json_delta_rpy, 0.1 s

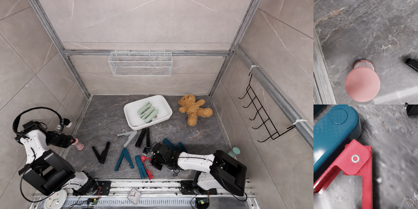R 147 -35 28, 22 55 -81, 92 -38 -1, 29. L 229 468 151, 40 -12 -91, -27 -96 1, 67. Camera -114 -56 884, 65 -1 -76, -1 -100 1

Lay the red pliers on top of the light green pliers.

{"right": {"position": {"x": 0.7, "y": 1.7, "z": -5.5}, "rotation": {"roll": -0.3, "pitch": -0.1, "yaw": 0.0}}, "left": {"grip": 0.74}}
